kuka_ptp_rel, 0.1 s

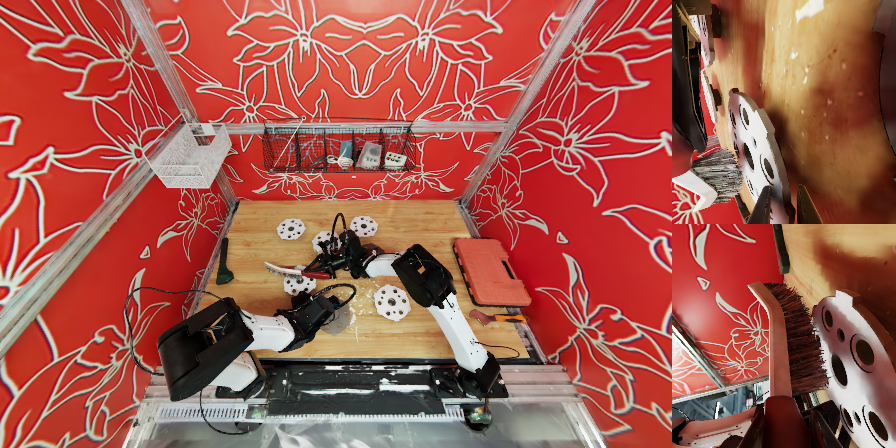R joints 41 142 86 33 -66 80, 317 166 77, -30 94 -15, -12 -19 -97, 30. L joints -52 86 17 12 -48 42, 250 188 28, 80 18 -57, -56 -12 -82, 14. Camera -60 64 791, 64 1 -76, 0 -100 -1

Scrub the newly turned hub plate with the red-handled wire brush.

R: PTP_REL {A1 -0.94, A2 -2.03, A3 -3.60, A4 0.16, A5 -0.81, A6 -1.44}
R: GRIP(0.0)
L: PTP_REL {A1 0.00, A2 0.00, A3 0.00, A4 -0.01, A5 0.00, A6 0.06}
L: GRIP(10.3)
